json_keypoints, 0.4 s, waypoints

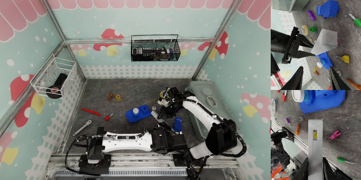R 228 -124 160, -14 56 -82, 20 -79 -58, 24. L 137 -115 219, 71 -23 -66, -62 22 -75, 48. Camera -115 47 883, 63 -1 -78, -1 -100 0
{"right": {"points": [244.8, -190.8, 257.9, 223.3, -106.2, 172.7, 231.9, -141.0, 147.2]}, "left": {"points": [51.6, -86.9, 298.4, 116.0, -107.0, 193.4, 158.4, -122.3, 244.6]}}

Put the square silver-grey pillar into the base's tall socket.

{"right": {"points": [244.8, -190.8, 257.8, 224.5, -111.5, 168.8, 230.5, -135.7, 151.1]}, "left": {"points": [56.6, -97.9, 283.2, 124.8, -115.2, 180.3, 161.3, -140.8, 230.8]}}
